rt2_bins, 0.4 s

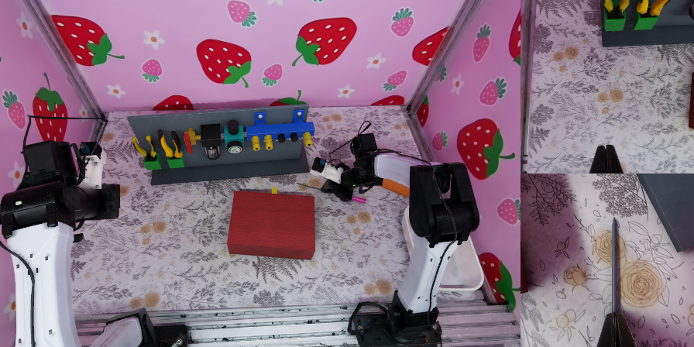R 401 -195 14, 20 51 -83, 93 -37 0, 3. L 252 345 263, 49 0 -87, 0 -100 0, 0. Camera -90 42 874, 55 -4 -84, -5 -100 1

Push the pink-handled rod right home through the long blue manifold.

0 121 106 180 122 104 149 255 128 128 128 128 128 128 255
